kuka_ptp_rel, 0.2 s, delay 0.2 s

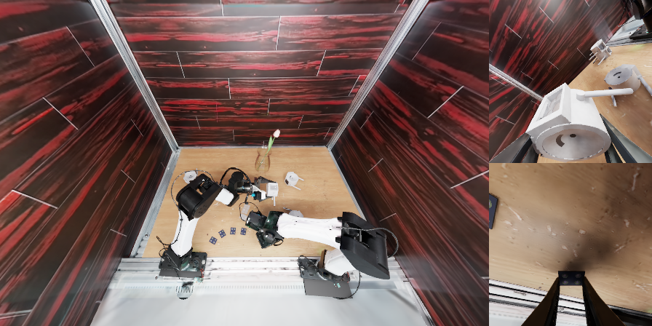R joints 66 94 52 -49 0 40, 99 -70 27, -1 -2 -100, 44 -90 2, 32. L joints -35 123 55 68 54 48, 312 -86 135, 0 -100 -1, -69 1 -73, 72. Camera -58 26 795, 63 4 -78, 5 -100 -1

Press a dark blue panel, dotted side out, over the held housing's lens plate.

R: PTP_REL {A1 -7.66, A2 -3.45, A3 4.55, A4 -6.42, A5 0.66, A6 -3.32}
R: GRIP(24.9)
L: GRIP(31.1)
